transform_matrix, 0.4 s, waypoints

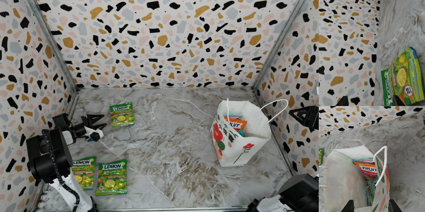R 267 -421 366, 74 32 -59, 7 -91 -40, 39. L 418 320 126, 55 -83 -12, -35 -9 -93, 47. Camera -115 58 883, 63 -1 -77, -2 -100 0
right matrix: 0.664 0.070 0.744 0.267 -0.258 -0.913 0.317 -0.421 0.701 -0.403 -0.588 0.366; gripper: 0.039
left matrix: -0.759 -0.348 0.549 0.418 -0.555 -0.094 -0.827 0.320 0.339 -0.933 -0.122 0.126; gripper: 0.047

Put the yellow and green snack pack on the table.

right gripper: 0.040
left matrix: -0.744 -0.362 0.562 0.418 -0.572 -0.090 -0.815 0.323 0.346 -0.928 -0.141 0.124; gripper: 0.048
